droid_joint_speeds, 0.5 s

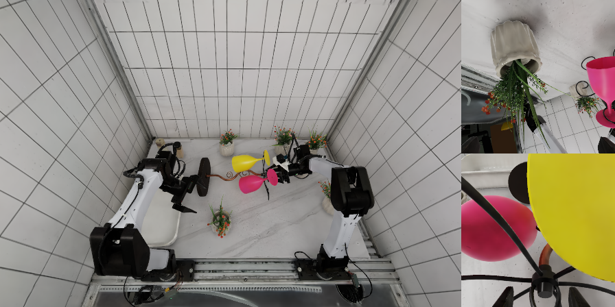R joints 3 114 74 -33 -68 -70, 383 -128 127, 4 93 -37, 100 -6 -3, 43. L joints -2 79 69 -80 41 -67, 213 183 207, -4 -66 -75, 89 -36 27, 93. Camera -124 66 878, 65 -1 -76, -1 -100 1

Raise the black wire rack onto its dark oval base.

[0.00, -0.01, -0.02, 0.02, 0.00, 0.01, 0.54, 0.00, 0.00, 0.00, 0.00, 0.00, 0.00, 0.00]
